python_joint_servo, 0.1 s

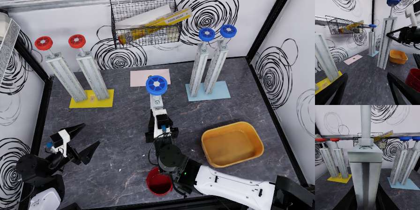R joints 63 90 50 43 53 -1, 314 11 296, 98 17 4, 17 -98 -3, 30. L joints 24 59 12 51 72 -3, 265 249 227, 67 -74 3, -74 -67 -1, 89. Camera 15 4 865, 50 1 -87, -1 -100 -1
right.servo_j([1.097, 1.570, 0.876, 0.744, 0.918, -0.012])
right.gripper.move(0.030)
left.servo_j([0.416, 1.023, 0.201, 0.883, 1.260, -0.052])
left.gripper.move(0.089)

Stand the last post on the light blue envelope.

right.servo_j([0.990, 1.473, 0.773, 0.743, 0.789, -0.013])
right.gripper.move(0.011)
